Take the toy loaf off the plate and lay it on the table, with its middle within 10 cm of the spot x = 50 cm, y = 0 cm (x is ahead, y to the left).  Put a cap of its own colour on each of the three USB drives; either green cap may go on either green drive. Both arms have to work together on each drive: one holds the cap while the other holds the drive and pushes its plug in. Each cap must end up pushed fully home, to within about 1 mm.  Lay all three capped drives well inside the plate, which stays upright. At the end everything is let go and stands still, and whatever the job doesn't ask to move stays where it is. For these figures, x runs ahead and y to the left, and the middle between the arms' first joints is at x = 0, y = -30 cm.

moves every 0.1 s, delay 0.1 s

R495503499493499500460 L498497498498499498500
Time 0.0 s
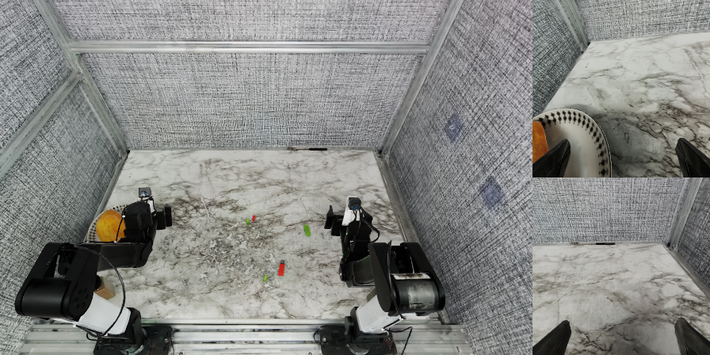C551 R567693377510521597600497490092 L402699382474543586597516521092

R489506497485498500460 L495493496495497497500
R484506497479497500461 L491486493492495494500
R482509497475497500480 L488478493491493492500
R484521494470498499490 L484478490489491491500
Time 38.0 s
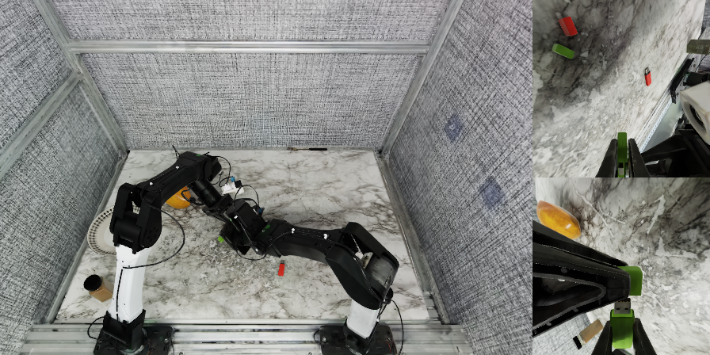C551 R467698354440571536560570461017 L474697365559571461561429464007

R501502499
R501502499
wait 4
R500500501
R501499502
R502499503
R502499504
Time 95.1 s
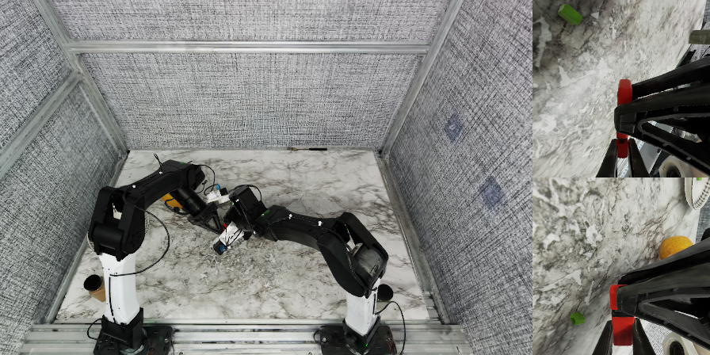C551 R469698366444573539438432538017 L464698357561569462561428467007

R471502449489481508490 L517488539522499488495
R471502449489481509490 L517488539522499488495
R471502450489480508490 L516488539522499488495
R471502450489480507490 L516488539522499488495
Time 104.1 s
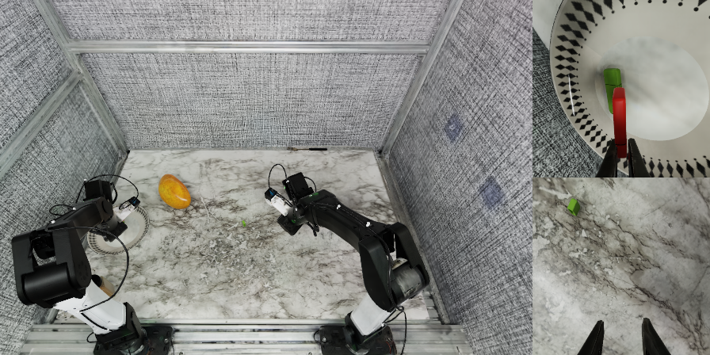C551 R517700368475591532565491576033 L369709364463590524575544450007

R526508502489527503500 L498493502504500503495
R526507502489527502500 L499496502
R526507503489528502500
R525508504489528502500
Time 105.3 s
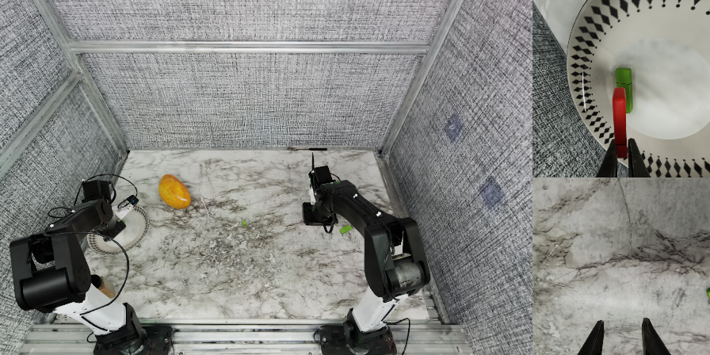C551 R540703370489597522599511500033 L368706365460587528573549452007

R526512501489528500500
R526512501489528500500
R527512501489528500500
R527512500489528500500
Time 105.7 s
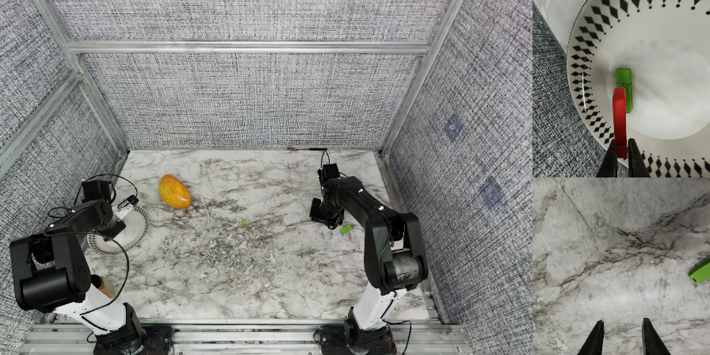C551 R547705371492598517595512472033 L368706365460587528573549452007

R527512499489528500500
R527512499489528499500
R527512498489528499500
R527512498489528499500
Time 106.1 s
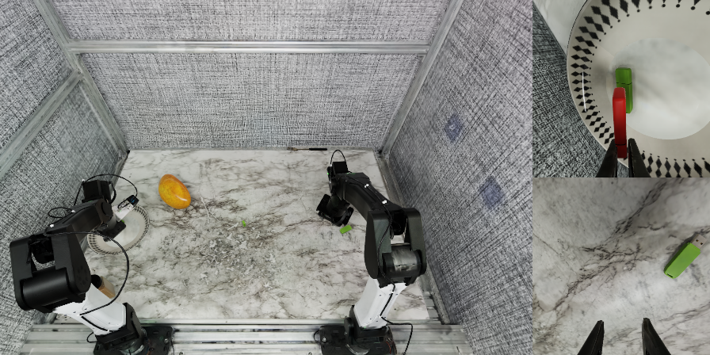C551 R554706372495599513583511446033 L368706365460587528573549452007

R526512497489527499500
R524512497490524498500
R520512496491520498500
R514511496492513498500
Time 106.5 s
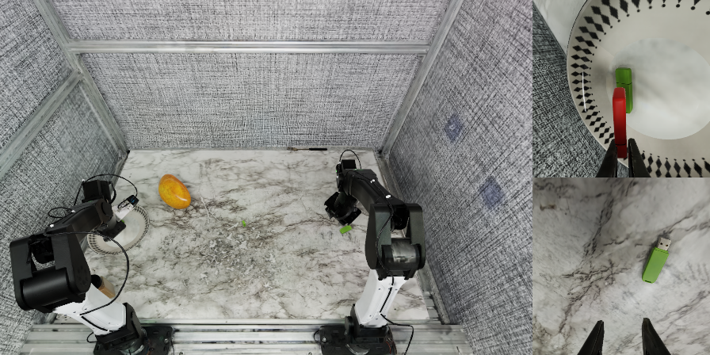C551 R561707373497600508566508426033 L368706365460587528573549452007

R512510496492511499500
R513510497492510499500
R514510496492511498500
R515511495492512498500
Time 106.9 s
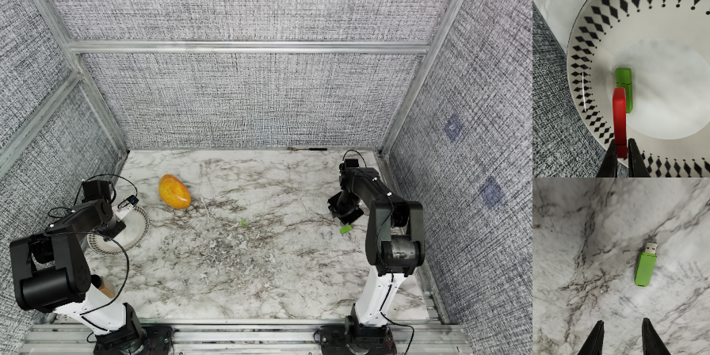C551 R564707373498600506557506418033 L368706365460587528573549452007

R514511495492512498500
R512510495493509499500
R509509495493505499500
R507509495494502499500
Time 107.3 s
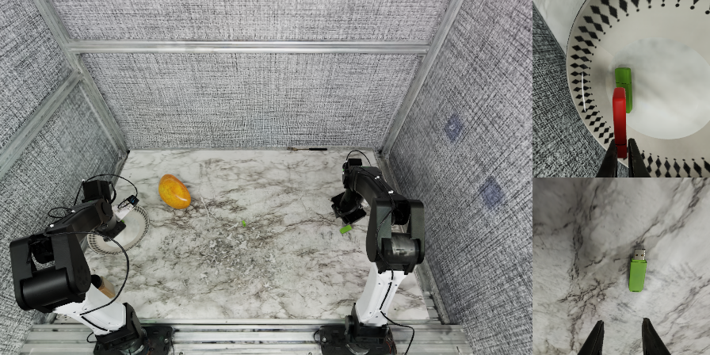C551 R566708373498600504549504413033 L368706365460587528573549452007

R505509495494501498500
R505509495494501498500
R505509495494501499500
R505508495495500499500
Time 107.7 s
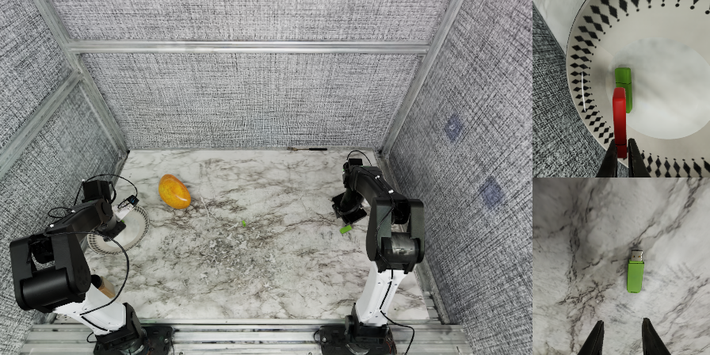C551 R567708373499600503548503412033 L368706365460587528573549452007

R504505496497500499500
R503501498
hold
hold
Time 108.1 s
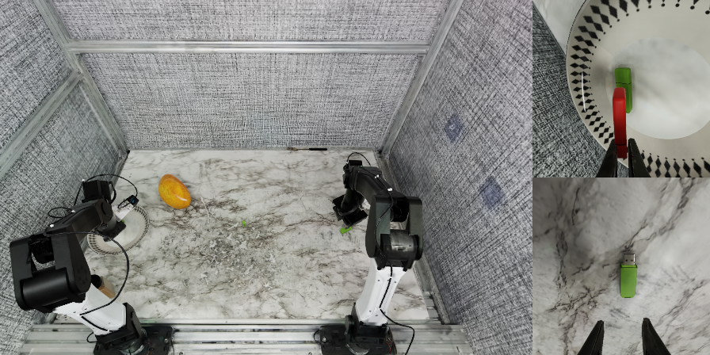C551 R568710372500600499547499412033 L368706365460587528573549452007

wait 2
R503506501 L500509500
R506512502 L500518500
R511521502 L500525500
R513528503 L499529503
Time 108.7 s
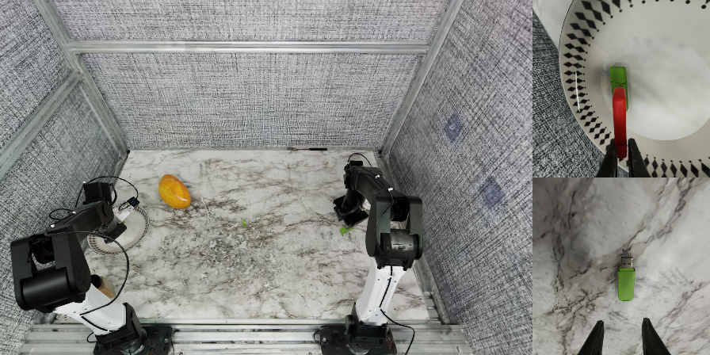C551 R569711372500600498547498412033 L368708364461588528573548452007

R510529501 L498526506
R505526501 L497521507
R501520502 L497512508
R499516502 L497507507
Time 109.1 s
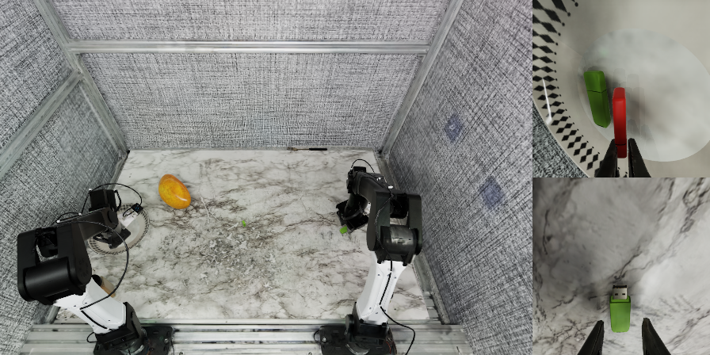C551 R572719372500600497546497411033 L368716363461588526573547451007

R499512501 L498504506
R499509499 L499505504
R499507499 L499506503
R499506498 L499506502
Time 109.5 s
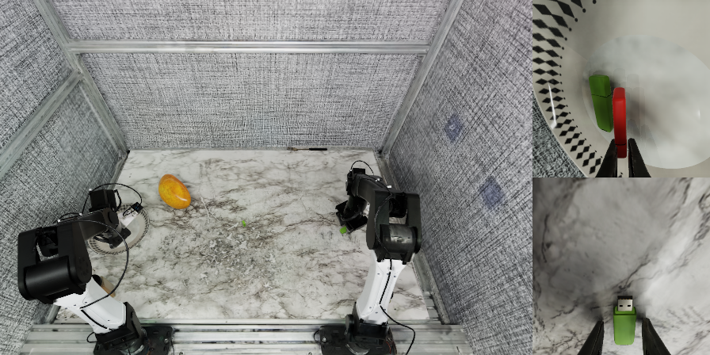C551 R573721373500600499547499411033 L368716365460587528573549452007

R499506497 L499505501499500500514
R499506497 L500502501499500500513
R499505497 L502490499500500500510
R499503499 L504478497
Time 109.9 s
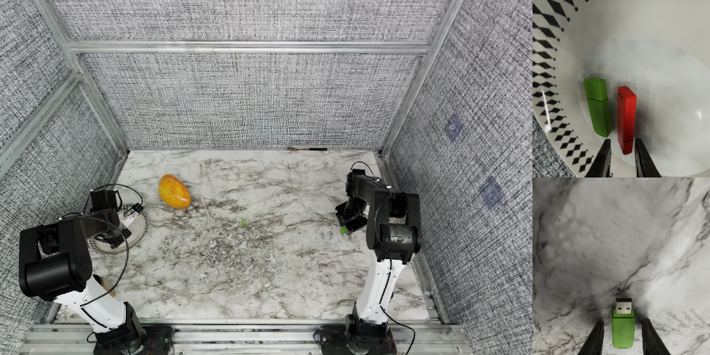C551 R573721373500600499547499412033 L368718365461588528573548452018

R499502499 L512466496500502500500
R499502499 L520454498500504501500
R499502499 L519457501500504501500
R499502499 L526467502497510501500
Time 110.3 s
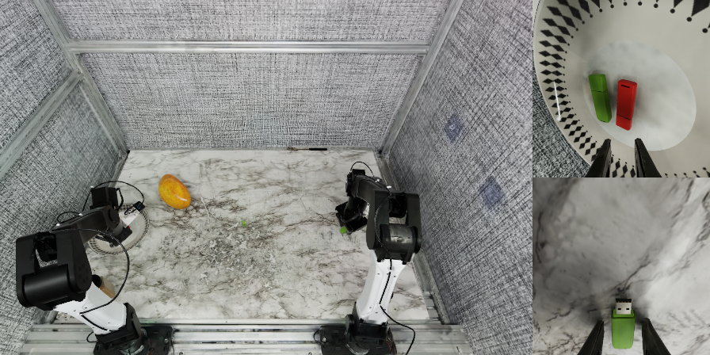C551 R573722372500600499547499412033 L371713363462588528572547450018

R499502499 L532479500493515501500
R499502499 L526487497493513501500
R499502499 L529486501494517501500
R499502499 L532484504494519501500
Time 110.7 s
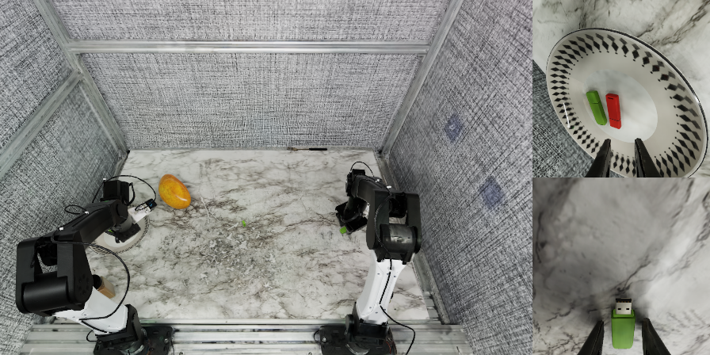C551 R573722372500600499547499412033 L382707365466589529564545438018

R499502499 L525483505496516501500
R499502499 L531484507496519501506
R499502499 L534487506495521500506
R499502499 L527488505496516500500
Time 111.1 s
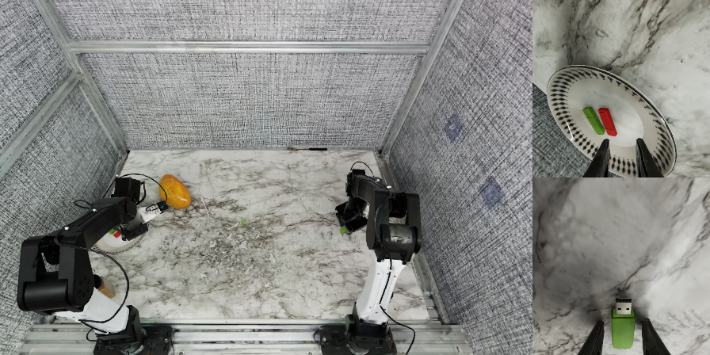C551 R573722372500600499547499412033 L390706366469591529552541425022

R499502499 L533489506496519500500
R499502499 L536492506494521500500
R499502499 L528494504495517500500
R499502499 L532496505493519500500
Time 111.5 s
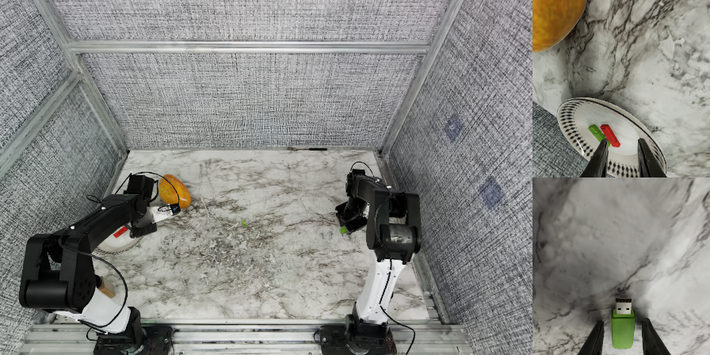C551 R573722372500600499547499412033 L399705368473591530539539416024

R499502499 L535498505492521500500
R499502499 L528498504493516500500
R499502499 L534498504493519499500
R499502499 L536498503492521499500
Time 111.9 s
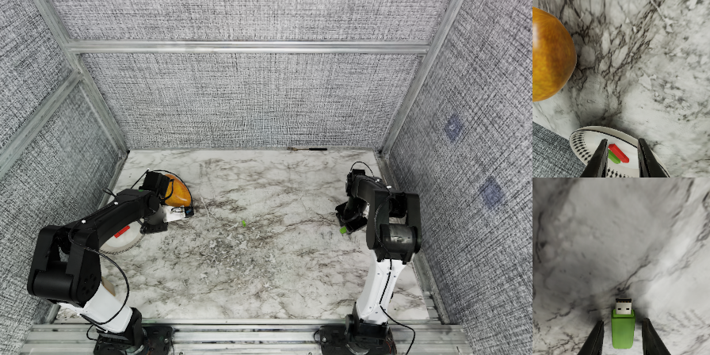C551 R573722372500600499547499412033 L411705370479593530520534408024

R499502499 L528497503493517500500
R499502499 L533498503493519500500
R499502499 L536498503492521500500
R499502499 L528498502493517500500
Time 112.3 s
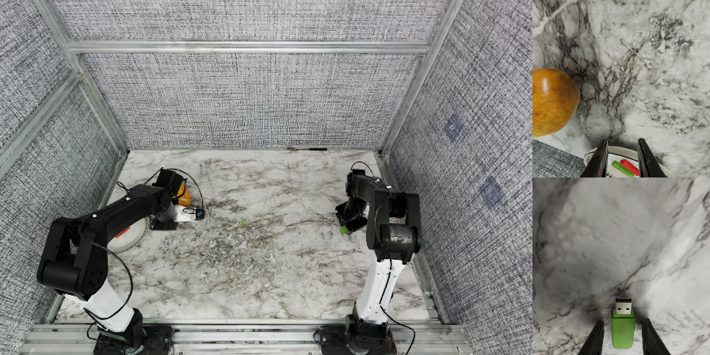C551 R573722372500600499547499412033 L420706372484595528503529404024

R499502499 L533498502492520499500
R499502499 L536499501491522500500
R499502499 L529498500492517500500
R499502499 L534499500492520500500
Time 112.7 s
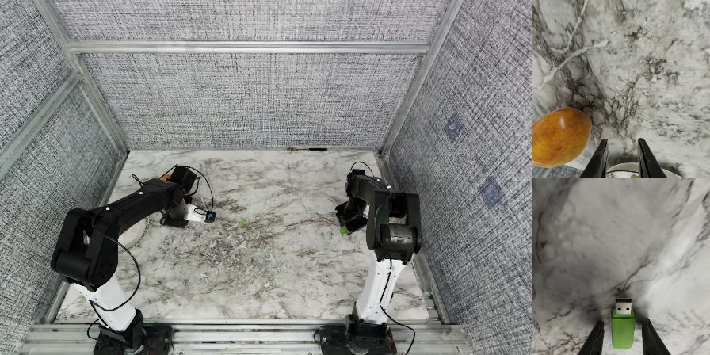C551 R573722372500600499547499412033 L431707375488596526485524404024

R499502499 L535499498490521500500
R499502499 L527498499492517500500
R499502499 L532499499491519500500
R499502499 L535500497490522500500
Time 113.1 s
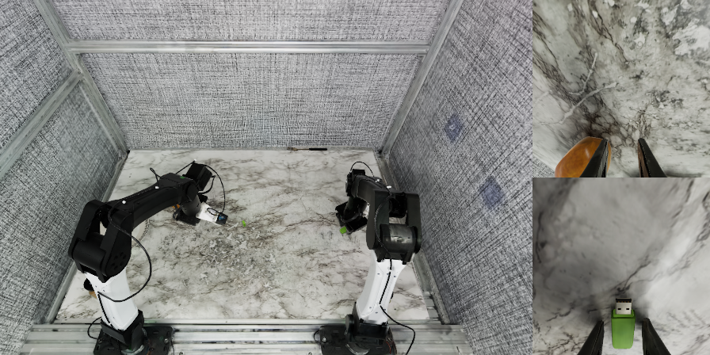C551 R573722372500600499547499412033 L440707377492597523470520407024

R499502499 L528499498491518500500
R499502499 L532500497490520500500
R499502499 L534500495489522501500
R499502499 L527499496490518501500
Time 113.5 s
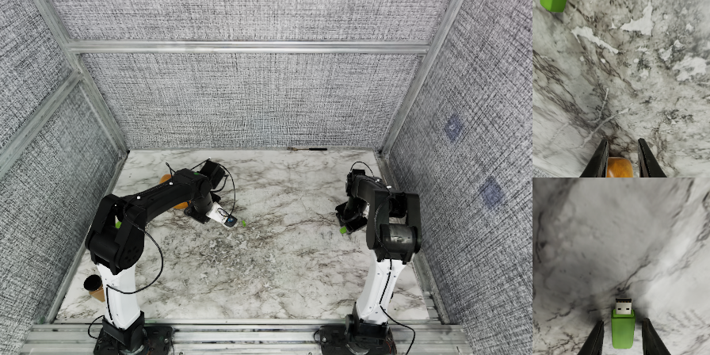C551 R573722372500600499547499412033 L451708379496598518452514413024

R499502499 L530500494490520501500
R499502499 L532501492488522501500
R499502499 L525500493490518501500
R499502499 L526501492489518501500
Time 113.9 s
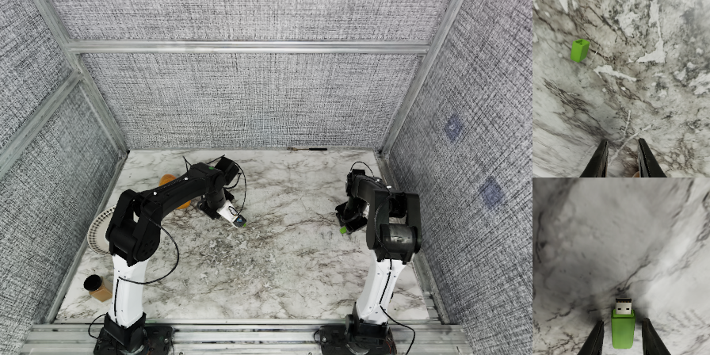C551 R573722372500600499547499412033 L462709381498599514437510423024

R499502499 L522501488489518502500
R499502499 L523499492489518501500
R499502499 L517500489490514501500
R499502499 L513500488490512502500
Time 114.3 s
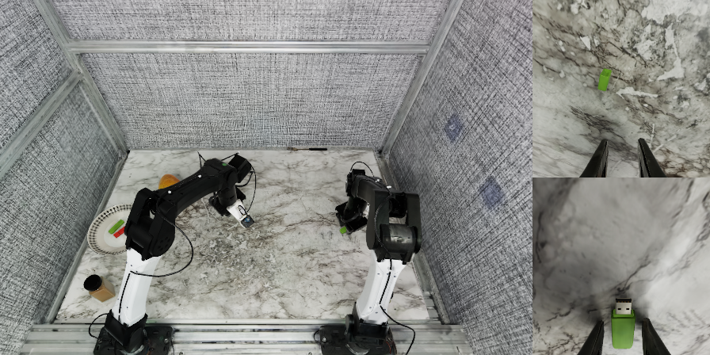C551 R573722372500600499547499412033 L470710383500600510425506434024

R499502499 L509500487491511502500
R499502499 L510499489491510502500
R499502499 L508499488491509501500
R499502499 L508499488492509501500
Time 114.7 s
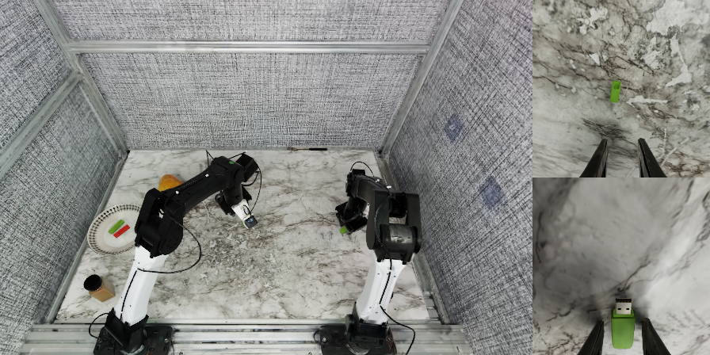C551 R573722372500600499547499412033 L474710383500600507420504441024

R499502499 L506500487492508501500
R499502499 L507500488492508502500
R499502499 L507500489492507502500
R499502499 L503499488493506502500
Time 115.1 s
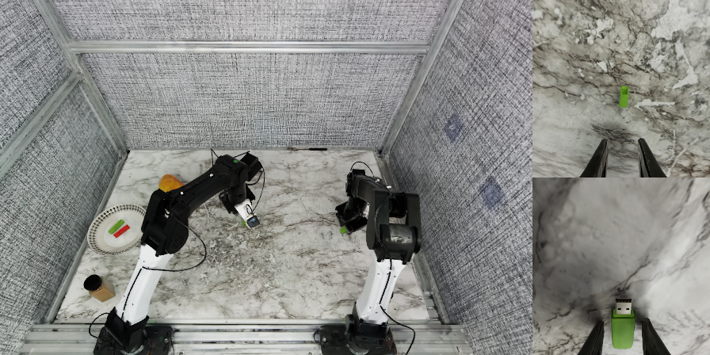C551 R573722372500600499547499412033 L477710384500600505417503445024

R499502499 L499499486493504501500
R499502499 L497498486493503501500
R499502499 L497498487494503501500
R499502499 L497498487494502501500
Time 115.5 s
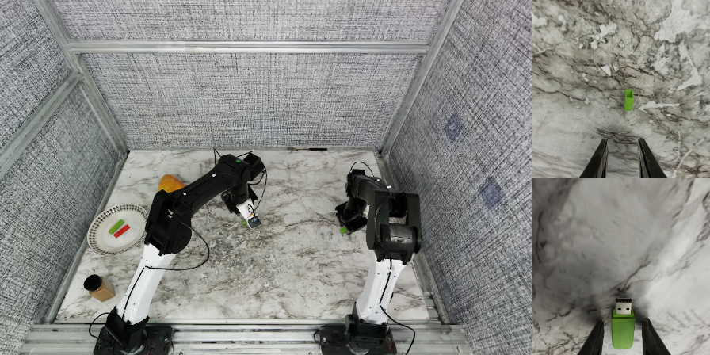C551 R573722372500600499547499412033 L478711383500600503415501448024

R499502499 L498498490495502501500
R499502499 L499498493496501501500
R499502499 L500498496
R499502499
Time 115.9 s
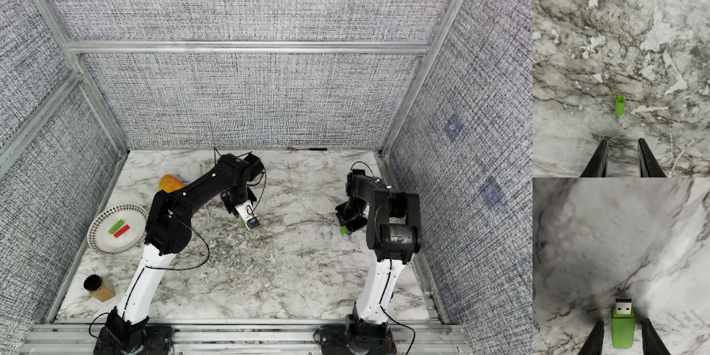C551 R573722372500600499547499412033 L478710381499600499414499449024

R499502499 L500503499
R499502499 L500503500
R499502499 L500503501
R499502499
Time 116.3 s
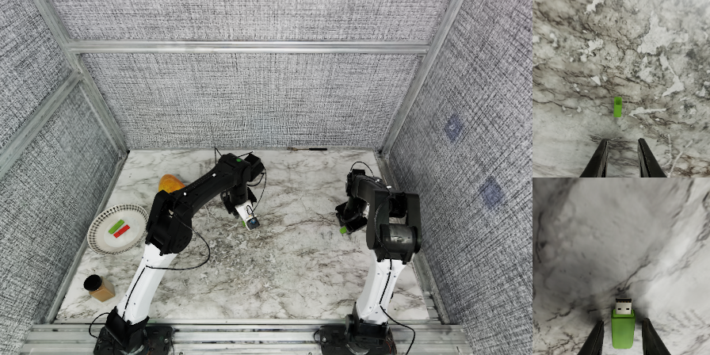C551 R573722372500600499547499412033 L478710380498600498414497449024

R499502499
R499502499
R499502499
R499502499
R499502499
R499502499
R499502499
R499502499500501501468 L503505500
R499502499500501501468 L505510499
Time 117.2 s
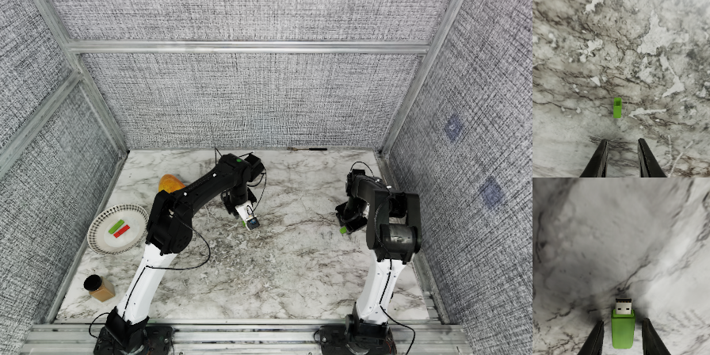C551 R573722372500600499547499412033 L478710380498600498414497449024

R499502497499501500484 L506517497501501500500
R499502497499501500484 L505523495
R499494497499501500484 L503523497
R499486497 L502520501
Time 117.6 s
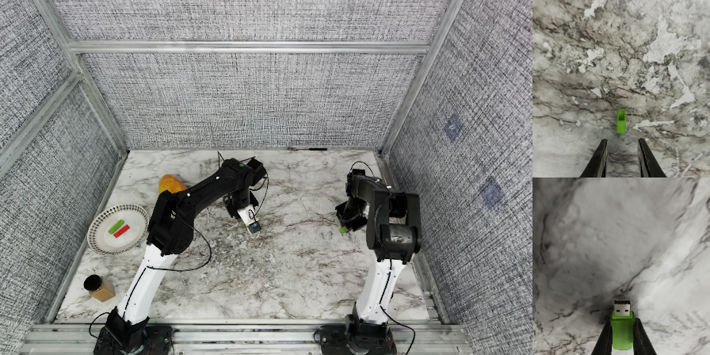C551 R573722373500600499547499412018 L479715379498600498413497451024

R499477497 L500515502
R499471497 L499514501
R499466501 L498511500
R500465502 L498510500
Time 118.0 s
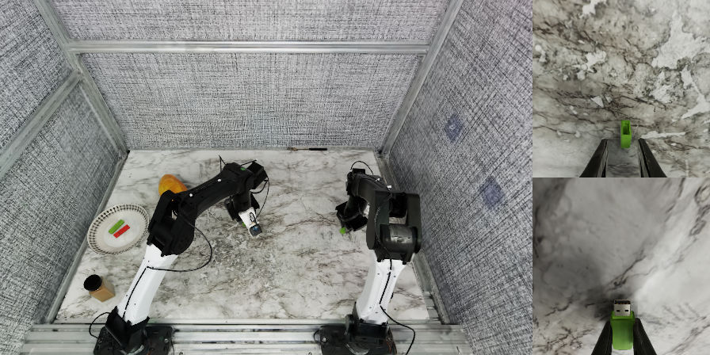C551 R572720372500600497547497412018 L480718380499600499413499451024

R500468502 L497510498
R500472501 L496509498
R500474501 L496509497
R500474501 L496508497
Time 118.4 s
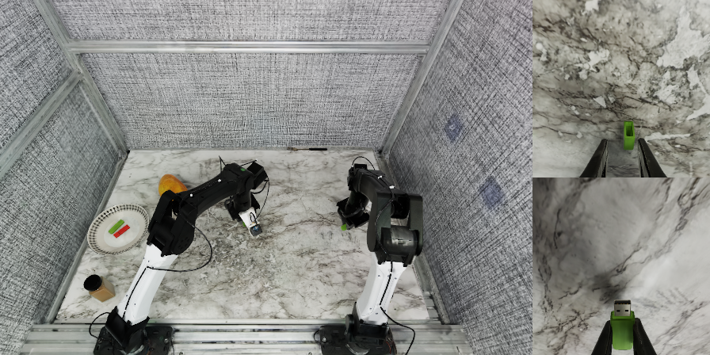C551 R572715372499600496547497412018 L481719380500600500413500451024

R500473502 L496508497
R500472503503501500490 L496507497
R500475503503501500490 L497506498
R500478502503501500490 L497504499
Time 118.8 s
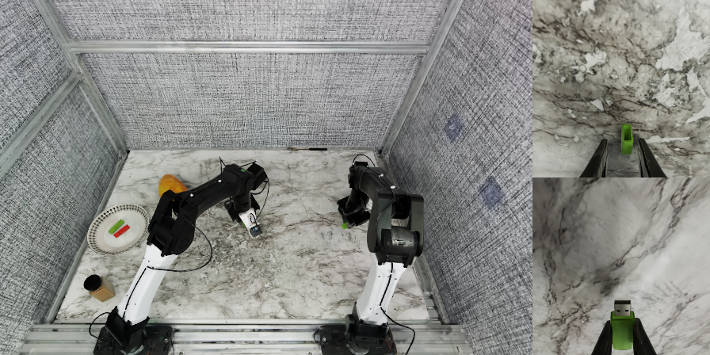C551 R572712372499600496547496412018 L480720380499600499413499451024

R500481501503500500490 L498502500
R500482502503501500490
R500482502504500499490
R500482503504500499490
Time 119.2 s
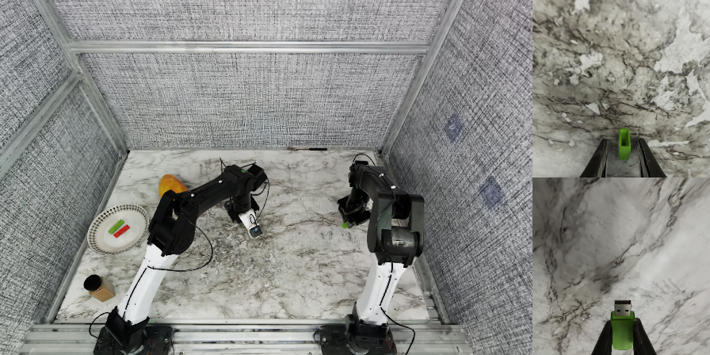C551 R572712372499600495547496412018 L480721379499600499413498450024

R501484503504501499490
R501490503
R500497500
R500502499
